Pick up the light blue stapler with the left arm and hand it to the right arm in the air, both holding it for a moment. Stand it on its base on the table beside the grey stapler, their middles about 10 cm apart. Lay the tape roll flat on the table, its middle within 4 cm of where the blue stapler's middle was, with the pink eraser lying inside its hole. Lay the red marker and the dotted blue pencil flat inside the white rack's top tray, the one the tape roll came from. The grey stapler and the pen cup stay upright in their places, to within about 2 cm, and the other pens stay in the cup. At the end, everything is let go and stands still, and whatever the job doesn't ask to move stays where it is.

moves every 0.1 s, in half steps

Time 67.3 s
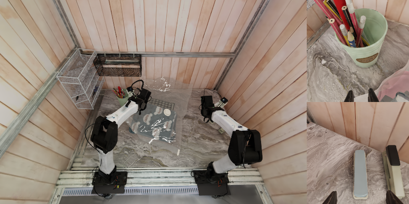C551 R616678379573555542549500413059 L457675398448557564582512556018

L498488498503496504500
L498486498
L498486498
L500488498
L500492498
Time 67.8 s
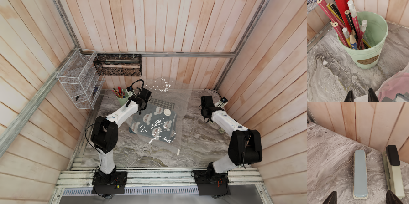C551 R616678379573555542549500413059 L457673398447555564581512557018

hold
hold
hold
hold
hold
L482502520502496498500
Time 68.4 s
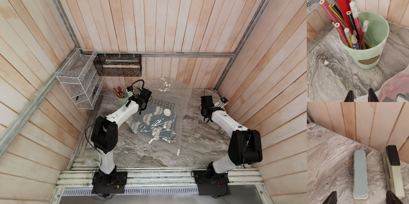C551 R616678379573555542549500413059 L456673398446555564581513558018

L465500540505494493500
L469500537505494493500
L464498542505496493500
L474498540504500491500
L476498542504502491500
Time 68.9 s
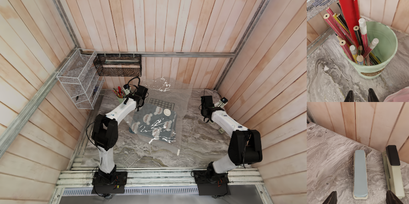C551 R616678379573555542549500413059 L450673403443554562578509562018

L484500532502502491500
L486502530503504493500
L492502528501504496500
L489502527501504496500
L491502524501504496500
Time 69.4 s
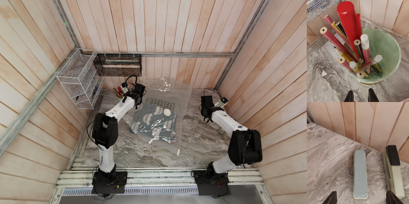C551 R616678379573555542549500413059 L447673407443554562577508564018

L490502522501506496500
L490500522501506496500
L489502525501506496500
L489502525501504496500
L494502522501504496500
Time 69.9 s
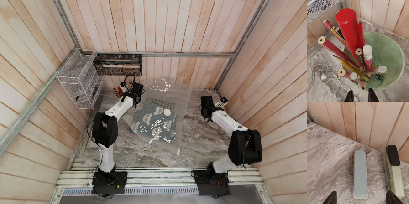C551 R616678379573555542549500413059 L445674410443554562577508563018

L497500517501504496500
L501498514501506496500
L500498512501506496500
L500498512501504496495
L498498511501504496495
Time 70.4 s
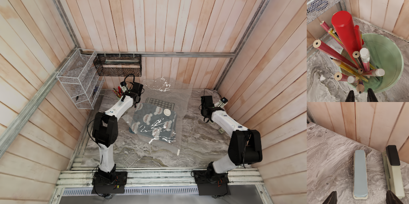C551 R616678379573555542549500413059 L445674411444555562577507563015

L498498509501504496492
L499500506502502498493
L503500504500502498495
L502500502500502498495
L502500502502500498495
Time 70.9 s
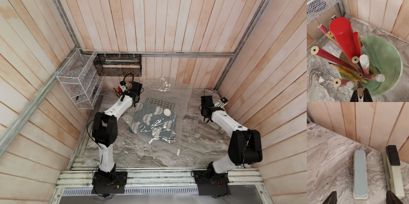C551 R616678379573555542549500413059 L445673412445555563578507562007

L502500500502500498495
L502502500502500498505
hold
hold
hold
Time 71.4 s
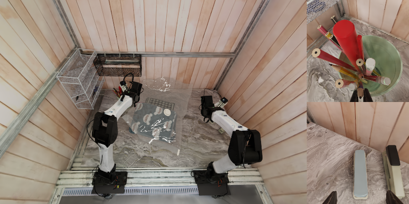C551 R616678379573555542549500413059 L445673412446555563579507561007

hold
hold
hold
hold
hold
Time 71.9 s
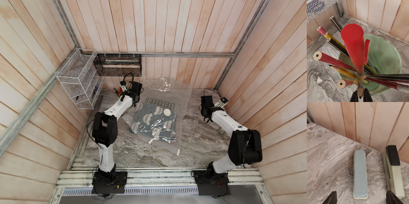C551 R616678379573555542549500413059 L445673412446555564579506561007

L499502496
L499502496
L499502496
L499502496
L502486489496500501500
L502470481493498504500
L505446476493498504500
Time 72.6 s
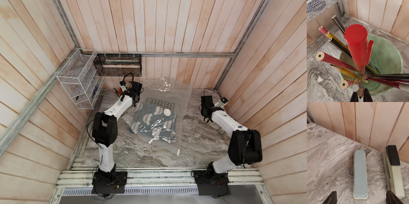C551 R616678379573555542549500413059 L445673411446556563578506562007

L507422474495500503500
L515402474
L517394472
L516386468503500505500
L513386465503498505500
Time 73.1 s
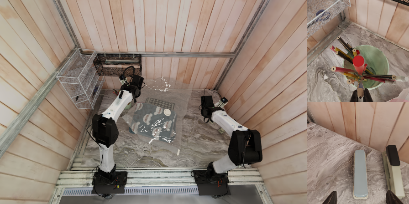C551 R616678379573555542549500413059 L448657409447557563579504562007

L512390459504498507500
L507390456506496509500
L506396450508496511500
L505400446508496511500
L505398438514496509500
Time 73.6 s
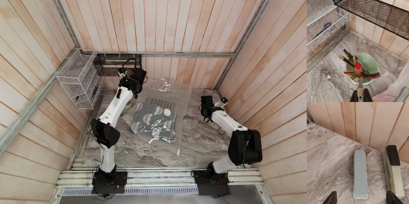C551 R616678379573555542549500413059 L453638403448552568579499562007

L508390431518496509500
L505390417522496508500
L501382408526498507500
L489396398523502512500
L482414395518506517500
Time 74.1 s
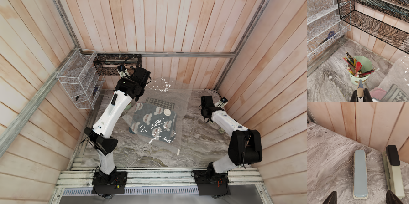C551 R616678379573555542549500413059 L457622388450544575581492558007

L480436404513508522500
L483442416513510524500
L484444422514512526500
L482442422515512525500
L466438425517512525500
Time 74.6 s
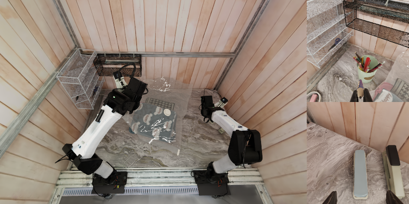C551 R616678379573555542549500413059 L455615371455535582587497549007

L452438426522510526500
L445440432522508528500
L437442442524506528500
L431444453526506525500
L433452465523504524500
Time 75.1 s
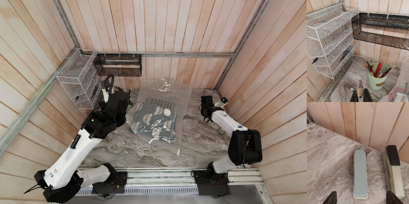C551 R616678379573555542549500413059 L443610357458519588590503543007

L428450470525504523500
L431450473527506523500
L431452473525508523500
L433448473527510523500
L435446473529514523500
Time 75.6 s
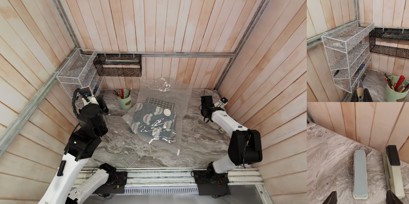C551 R616678379573555542549500413059 L424606349454502589589505546007

L457452480525516521500
L471456488521520522500
L478458490521524522500
L469460488521520524500
L475458489523522522500
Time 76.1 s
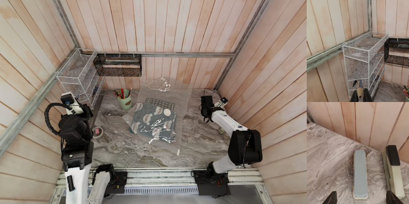C551 R616678379573555542549500413059 L409604344452489587587507549007

L500456498521526522500
L507456507521526520500
L512454510522524518500
L507454507522520516500
L503456505522514516500
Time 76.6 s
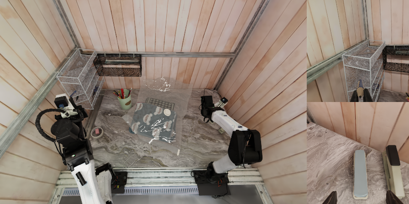C551 R616678379573555542549500413059 L406602345460480589590509542007

L499460506519512514500
L497464507517510513500
L493466506517506513500
L495466505515506511500
L500468502513504512500
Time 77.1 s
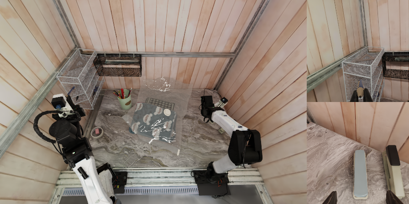C551 R616678379573555542549500413059 L404600347464473589591509540007

L504470499510504510500
L505474497508502509500
L504476497507500507500
L503478495506500507500
L501478496506500507500
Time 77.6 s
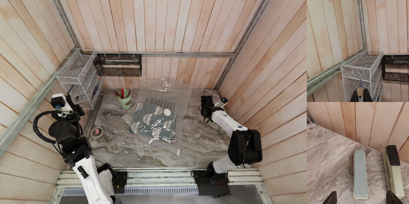C551 R616678379573555542549500413059 L404599347466470589592510539007

L502482498503500505500
L502486498
L502488498
L504488497
L503486495
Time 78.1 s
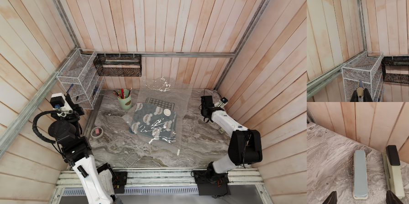C551 R616678379573555542549500413059 L404598347466469589592510539007

L504490497
L502496498
hold
hold
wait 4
L499504516500500500508
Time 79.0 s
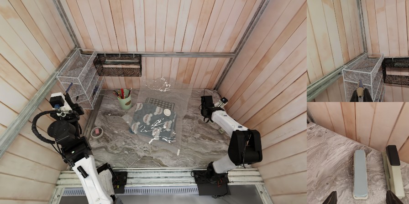C551 R616678379573555542549500413059 L404596346466468589591511539007

L499504533
L495506546
L490504551
L482514541500498500500
L480522533500500500500
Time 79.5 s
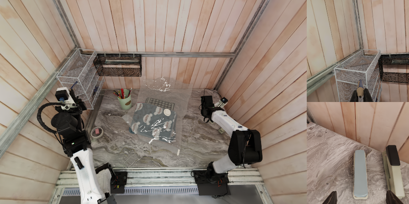C551 R616678379573555542549500413059 L403600356468472591593512536007

L473542516498506498500
L471568510491514498500
L477564507491514496500
L477580519482520491500
L471598528472522485500
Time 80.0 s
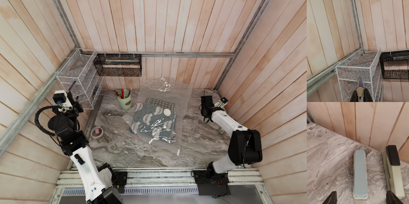C551 R616678379573555542549500413059 L399604356474472592593516532008

L468602531470520484500
L466618542461522479500
L467626546454524477500
L473610538461520479500
L481586547466518483500
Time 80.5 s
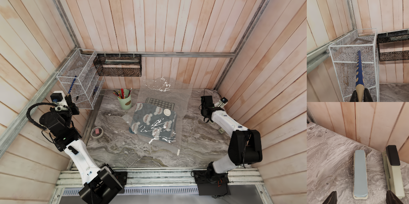C551 R616678379573555542549500413059 L390618363481490598597515520008

L487564556472518485500
L489530566480518490500
L493508573486518493500
L499492576491516494500
L501478575495514497500
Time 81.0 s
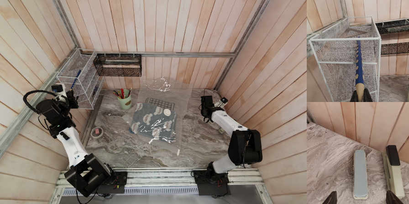C551 R616678379573555542549500413059 L386621377491501600599512509007

L501476575496512499500
L499480572496508499500
L500492551495504497500
L499504545
L498506541
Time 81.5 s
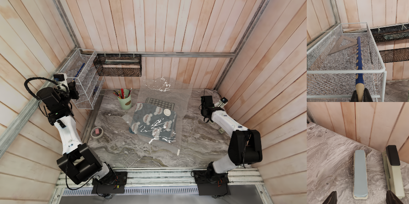C551 R616678379573555542549500413059 L387617389497502600599512502007

L497504544
L496506538
L496506529494496499500
L497506525492496500500
L497506525491496498500
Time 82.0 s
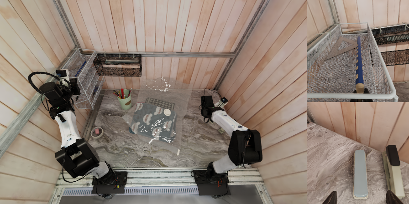C551 R616678379573555542549500413059 L387617395497503600599512502007

L498510521491496498500
L498518521487496497500
L498520521483496497500
L498516519483496497500
L499516513487498499500
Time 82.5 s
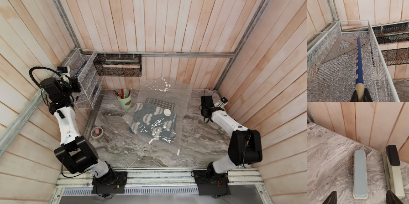C551 R616678379573555542549500413059 L386616398496509600599512503007

L498520509491498498500
L499520506493498497514
L499516506495498497513
L499514506496498499507
L499514506
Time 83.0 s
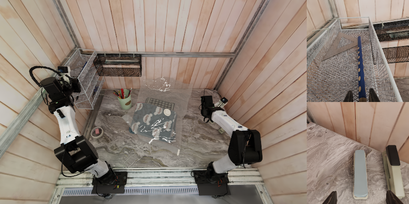C551 R616678379573555542549500413059 L386618398496511599599512503019

L499512506
L501508504
L500504502
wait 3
L502496471
L503492444
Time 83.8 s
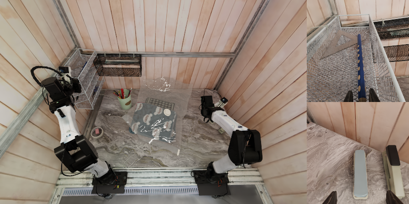C551 R616678379573555542549500413059 L386619399495513599599511503019

L516496419498498498500
L529496404496496499500
L554508424493496497500
L571524449489494498500
L575544468485488495500
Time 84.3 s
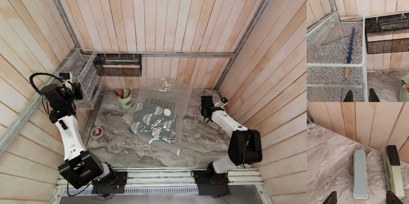C551 R616678379573555542549500413059 L395619386493516598599512505019

L577558478480486494500
L568558476480480494500
L559552471483476495500
L558550474483474495500
L554550476484474493500
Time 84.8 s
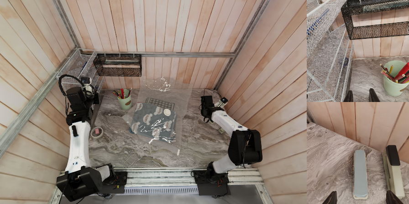C551 R616678379573555542549500413059 L414629383489527595599512508019

L551552479484472493500
L547556490484472493500
L545556501484472493500
L543554510486472493500
L538560525484472493506
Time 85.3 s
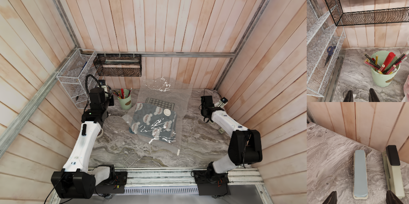C551 R616678379573555542549500413059 L429639385482538591598512515021

L534558534487472495506
L532548538489472494500
L535532540495474495500
L537524541497474495500
L535522540497476495500
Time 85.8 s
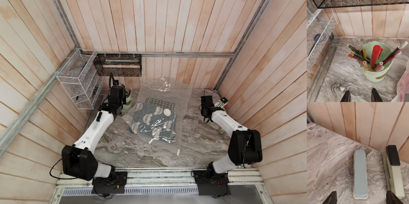C551 R616678379573555542549500413059 L441651394474548584596515522025

L518516527499480494500
L510514520499482494507
L507510515499482494507
L514506520499484494500
L516510517499488496500
